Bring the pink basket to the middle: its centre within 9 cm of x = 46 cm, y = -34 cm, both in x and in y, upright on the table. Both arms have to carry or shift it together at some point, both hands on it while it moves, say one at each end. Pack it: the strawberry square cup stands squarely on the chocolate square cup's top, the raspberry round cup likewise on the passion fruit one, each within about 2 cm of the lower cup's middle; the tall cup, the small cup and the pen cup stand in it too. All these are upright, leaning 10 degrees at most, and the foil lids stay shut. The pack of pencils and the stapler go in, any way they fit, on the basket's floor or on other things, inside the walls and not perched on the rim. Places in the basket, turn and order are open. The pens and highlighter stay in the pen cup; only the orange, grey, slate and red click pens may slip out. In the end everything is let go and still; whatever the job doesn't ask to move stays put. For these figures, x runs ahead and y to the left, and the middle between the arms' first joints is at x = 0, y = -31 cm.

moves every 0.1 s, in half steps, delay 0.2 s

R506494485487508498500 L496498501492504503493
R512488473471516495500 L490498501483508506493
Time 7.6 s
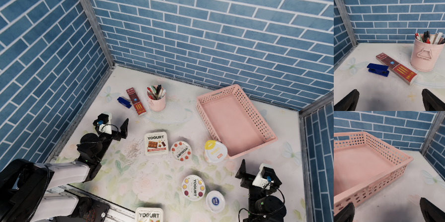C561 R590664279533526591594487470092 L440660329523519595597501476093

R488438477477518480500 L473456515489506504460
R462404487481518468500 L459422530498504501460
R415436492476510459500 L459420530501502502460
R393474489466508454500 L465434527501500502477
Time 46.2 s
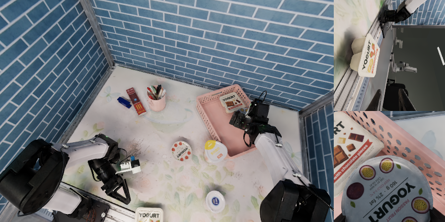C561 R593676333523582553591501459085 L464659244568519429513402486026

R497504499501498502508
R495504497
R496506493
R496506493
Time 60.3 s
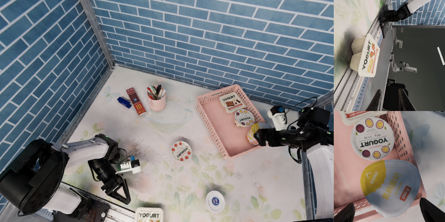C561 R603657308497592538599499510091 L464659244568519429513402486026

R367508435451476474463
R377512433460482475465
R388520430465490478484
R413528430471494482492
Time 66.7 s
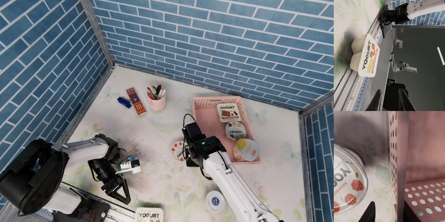C561 R532672284511599506599489503036 L464659244568519429513402486026

R504496486
R506494481493500498500
R509494476491500497500
R512470473491502497500
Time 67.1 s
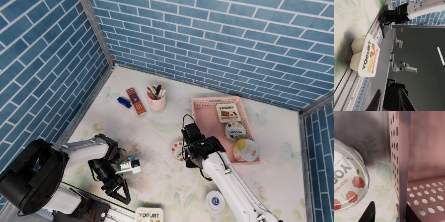C561 R532672283511599504599489502036 L464659244568519429513402486026

R513444475492502494500
R510398492503502497500
R508360512516502499500
R535352499529504499500
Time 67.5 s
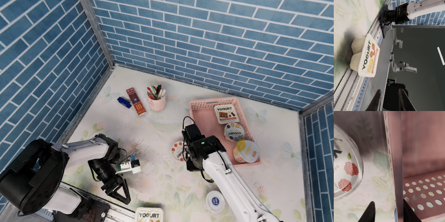C561 R532670278512599496599488502036 L464659244568519429513402486026

R564358477534506499500
R602400439528508495525
R626442422522508491525
R635480413517504488540
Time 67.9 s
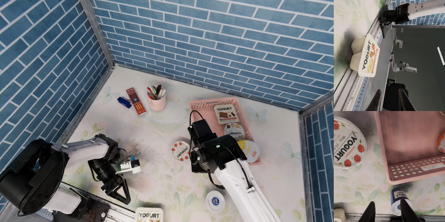C561 R536650274509600503600491498042 L464659244568519429513402486026

R631490419519500487530
R626490429521500487519
R623486438525502485500
R608488456525504485500
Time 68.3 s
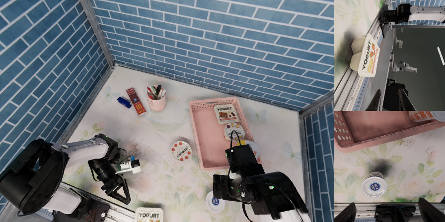C561 R556647254510599503599490489089 L464659244568519429513402486026

R595488468522506484500
R562488496518500485500
R537488517516494486500
R524488528515490487500
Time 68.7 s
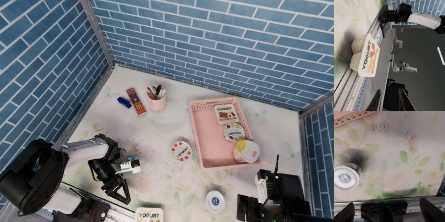C561 R571647241511599506597490479092 L464659244568519429513402486026

R520488529515492487500
R520488529515494487500
R520488529515494489500
R519488525513496489500
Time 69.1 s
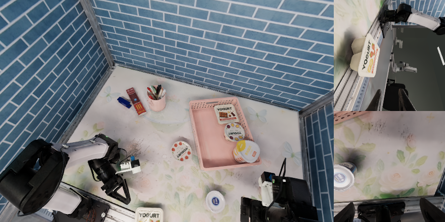C561 R573647240512599507597490480092 L464659244568519429513402486026

R515490518510498492500
R508492512506500494500
R504494507
R503496503
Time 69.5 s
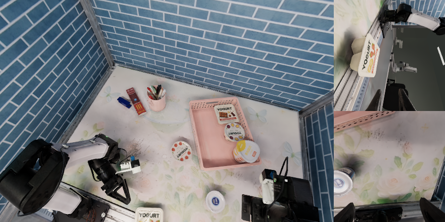C561 R574647243516598512597487482092 L464659244568519429513402486026

hold
hold
hold
hold
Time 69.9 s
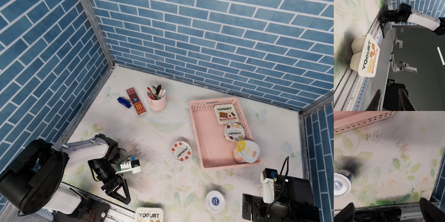C561 R575646243517598513597485482092 L464659244568519429513402486026

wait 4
L508534504503498497500
L517568507509494495500
L522594501505492496500
L525600498502492499500
L533584498500492500500
L539568496500492500500
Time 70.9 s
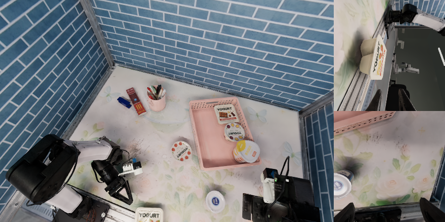C561 R575646244517598513597485482092 L465667243568519429513402486026

L542544492501494497500
L500500500500500500500
L500500500500500500500
L494492506
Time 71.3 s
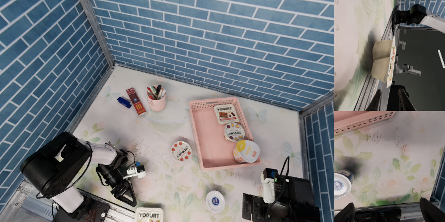C561 R575646244517598513597485482092 L468675241568520429516402488026

L495498497
L497502497
L497502497
L497504499
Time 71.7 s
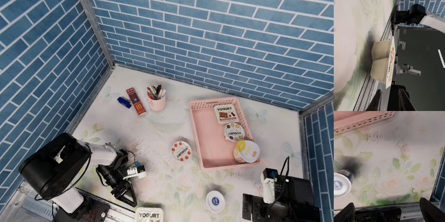C561 R575646243517598513597485482092 L468674241568520430516402488026

L497504499
L504508501500498500500
L511510503500494500500
L515512499501494497500
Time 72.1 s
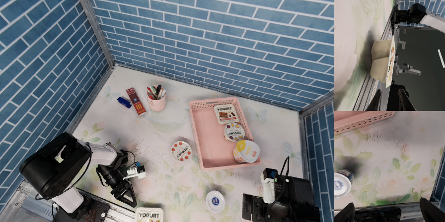C561 R575646243517598513597485482092 L468674241568520429516402488026

L518510496501492496500
L521508493502494493500
L523504492504494492500
L524502496503496491500
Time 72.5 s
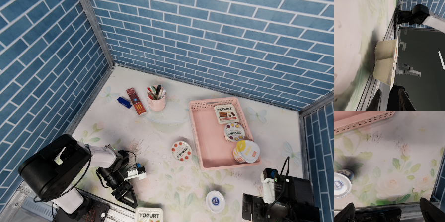C561 R575646243517598513597485482092 L468676240568521430518402489026

L525500498504496488500
L523500499503498489500
L520498496503500489500
L520494497503502489500
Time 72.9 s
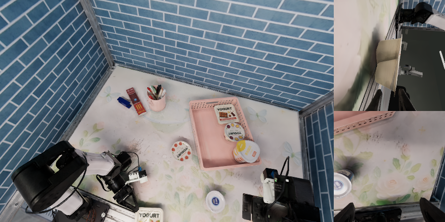C561 R575646243517598513597486482092 L469678236568521430518402488026

L518492496503502489500
L515490499501500489500
L511488503501498489500
L512486504501498489500
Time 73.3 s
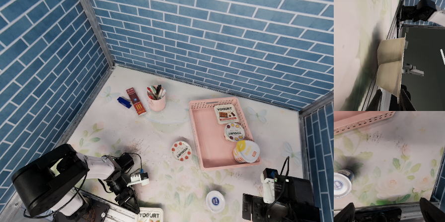C561 R575646243517598513597486482092 L470679235566522428518402487026

L509486503499498490500
L509482503501498489474
L509480503501498489473
L507484502503500491489
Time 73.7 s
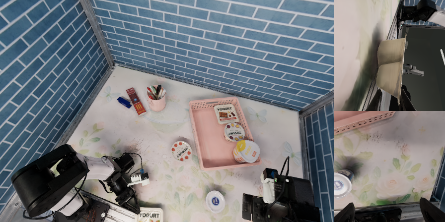C561 R575646243517598513597486482092 L471679235567521429517402488018

L507488502499500492500
L505490503500500494500
L505490503500500494500
L505490503500500494499
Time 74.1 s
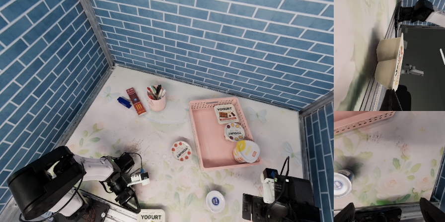C561 R575646243517598513597486482092 L471678235567521429516402487001

L505490503500500494499
L505490503500500494499
L504492501
L504492501
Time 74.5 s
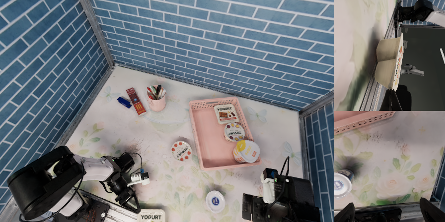C561 R575646243517598513597486482092 L471678235567521429515402486001

L504492501
L503494501
L503496501
hold
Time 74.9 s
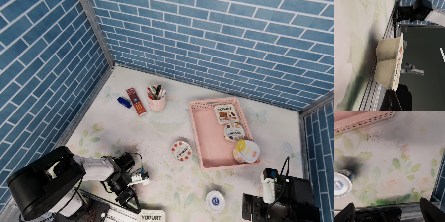C561 R575646243517598513597486482092 L472678235567520429514402486001

hold
hold
hold
hold
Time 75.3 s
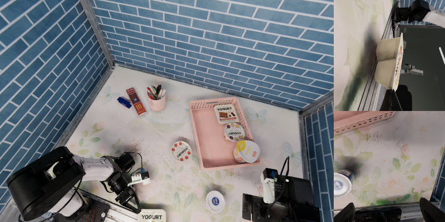C561 R575646243517598513597486482092 L472677236568519429513402486001

hold
L497500499498500501514
L497498499498500501508
L497500499501500502511
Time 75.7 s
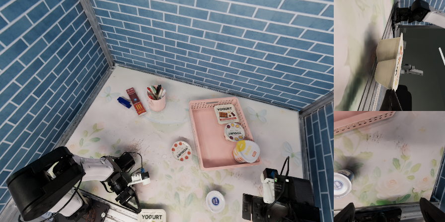C561 R575646243517598513597486482092 L472677236568518429513402487003

L497504499503500503505
L498506501
L498508501
L498510501
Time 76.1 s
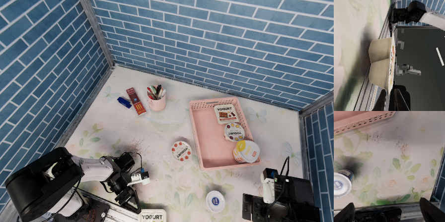C561 R575646243517598513597486482092 L472675235569516429511401488015

L498510501
L498510501
L498508501
L497508499
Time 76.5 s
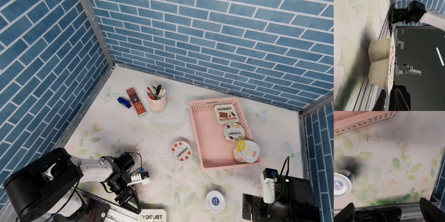C561 R575646243517598513597486482092 L472675236569516429511401488015

L497508499
L497506499
L498504501
hold
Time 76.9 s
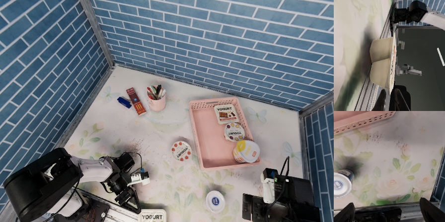C561 R575646243517598513597486482092 L472676235568517429512402488015

hold
hold
hold
L505500503
